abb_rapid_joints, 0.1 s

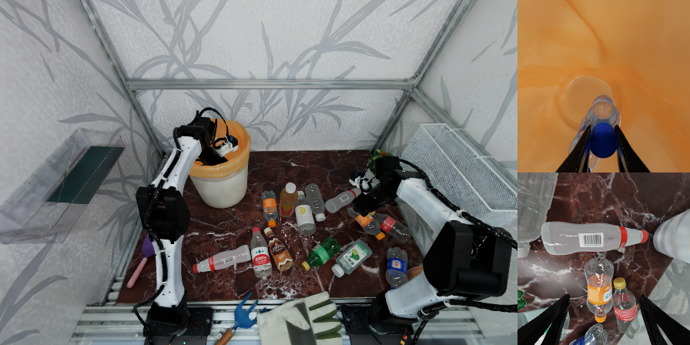R joints -7 96 72 -50 2 -37, 359 -354 116, 29 -6 -96, 47 -86 19, 88. L joints -7 128 129 -74 16 35, 485 198 171, 24 -29 -93, -71 -70 4, 29. Camera -49 59 795, 64 0 -77, -1 -100 0
T_ROB_R: MoveAbsJ [-6.7,95.6,72.1,-49.8,1.6,-36.8], vmax, fine, tool0;
T_ROB_R: g_MoveTo 87.9;
T_ROB_L: MoveAbsJ [-7.0,127.6,128.5,-73.7,15.6,35.4], vmax, fine, tool0;
T_ROB_L: g_MoveTo 28.9;

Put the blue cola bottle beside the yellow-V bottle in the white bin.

T_ROB_R: MoveAbsJ [-7.1,98.9,71.7,-51.4,1.1,-37.1], vmax, fine, tool0;
T_ROB_R: g_MoveTo 88.3;
T_ROB_L: MoveAbsJ [-6.2,129.6,130.1,-78.1,18.1,38.8], vmax, fine, tool0;
T_ROB_L: g_MoveTo 0.0;
